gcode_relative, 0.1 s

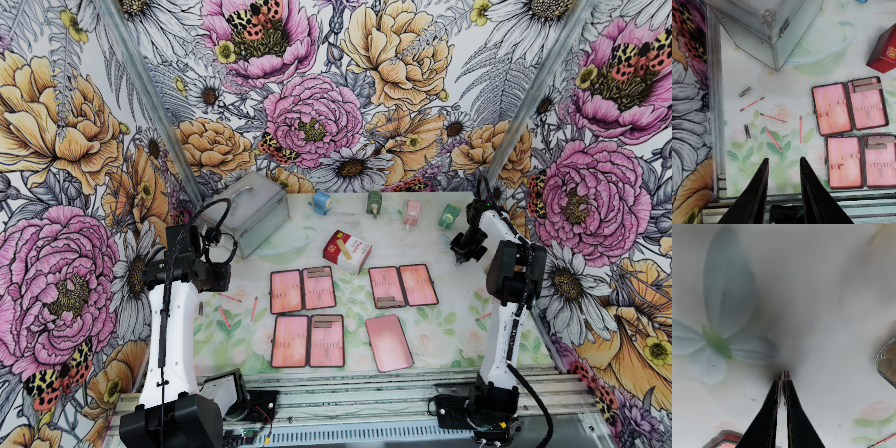R 459 -371 13, 1 -1 -100, -68 -74 0, 9. L 250 361 205, 47 1 -88, 0 -100 -1, 30. Camera -130 66 885, 64 0 -76, 3 -100 2

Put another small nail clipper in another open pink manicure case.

T1 G91 G1 X-0.8 Y0.6 Z4.1 A0.2 B0.4 C0.0 S2.8
T2 G91 G1 X0.0 Y0.0 Z0.0 A0.0 B0.0 C0.0 S29.5
